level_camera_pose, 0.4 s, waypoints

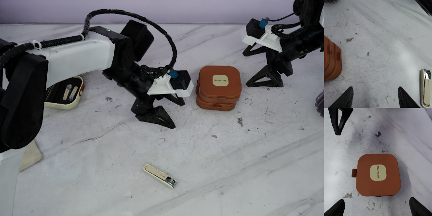R 212 609 573, -73 69 6, 7 -1 100, 94. L 25 633 454, 70 67 -23, -33 2 -94, 64. Camera 724, -1 80 59, 100 1 0
R553652393427569506507499600094 L506658363570567477467502406064

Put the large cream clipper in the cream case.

R554651392427568505507499600093 L494665341546586478445508417047
